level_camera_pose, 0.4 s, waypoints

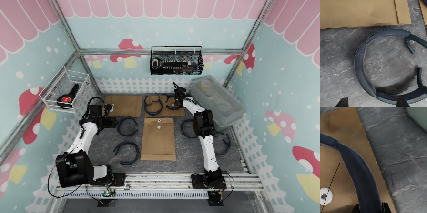R 186 858 721, 16 83 54, 96 1 -29, 19. L -310 772 479, 20 83 53, 98 -15 -14, 48. Camera 914, 1 78 63, 100 -1 0
R546714430516583554596501471019 L423693370520583553598485486048

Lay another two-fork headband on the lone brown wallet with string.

R547720430516584552596500470000 L421692369522579557597484485047
